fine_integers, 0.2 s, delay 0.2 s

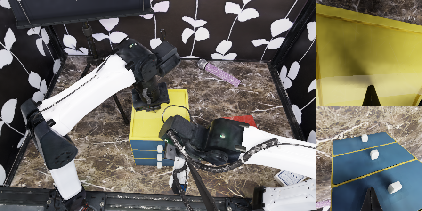R 135 -13 188, 35 33 -88, -3 94 34, 0. L 247 47 237, 13 -14 -98, 17 -97 16, 0. Camera -123 23 777, 58 2 -82, 4 -100 1
13462,-1287,18772,522,27404,4937,0,24707,4674,23721,29684,2712,1774,0

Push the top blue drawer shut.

13637,-1494,18312,365,27311,4611,0,23654,5798,21142,30326,2753,1051,0
